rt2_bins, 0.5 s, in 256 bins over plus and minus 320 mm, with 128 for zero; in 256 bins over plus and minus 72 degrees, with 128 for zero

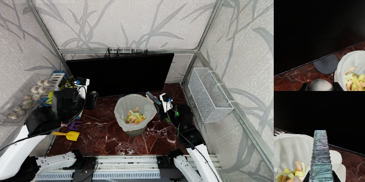R 244 -186 350, 82 52 -23, 54 -84 1, 23. L 245 155 439, 87 -26 -41, -27 -96 3, 33. Camera -122 -65 894, 65 -1 -76, -1 -100 0

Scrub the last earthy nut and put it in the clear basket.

0 146 82 108 123 129 93 255 119 174 130 129 127 185 255
